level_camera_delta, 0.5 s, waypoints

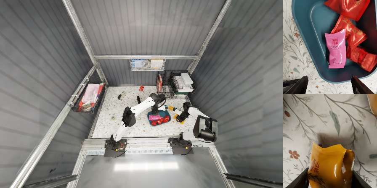R 418 854 337, -4 100 3, 80 1 60, 59. L 139 744 375, 13 99 4, -2 4 -100, 69. Camera 882, 0 78 63, 100 0 0

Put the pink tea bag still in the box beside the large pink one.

R500500500500500500516 L507573486496489505501
